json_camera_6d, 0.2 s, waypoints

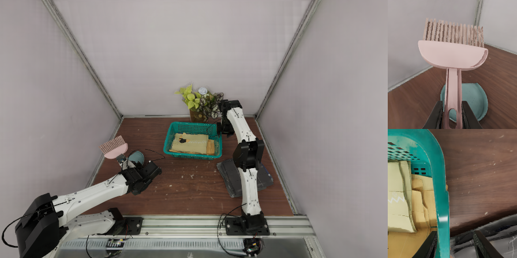R 188 42 837, 4 62 78, 100 5 -8, 45. L -351 181 688, -69 -33 65, 70 -54 46, 21. Camera 798, -1 -65 -76
{"right": {"position": [0.188, 0.042, 0.837], "rotation": [0.087, -0.784, 0.615, 0.995, 0.045, -0.084], "gripper": 0.045}, "left": {"position": [-0.351, 0.181, 0.688], "rotation": [-0.195, -0.771, -0.606, 0.700, -0.542, 0.464], "gripper": 0.021}}

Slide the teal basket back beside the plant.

{"right": {"position": [0.181, 0.035, 0.784], "rotation": [0.079, -0.849, 0.522, 0.996, 0.051, -0.068], "gripper": 0.045}, "left": {"position": [-0.351, 0.181, 0.688], "rotation": [-0.194, -0.771, -0.607, 0.700, -0.542, 0.465], "gripper": 0.000}}
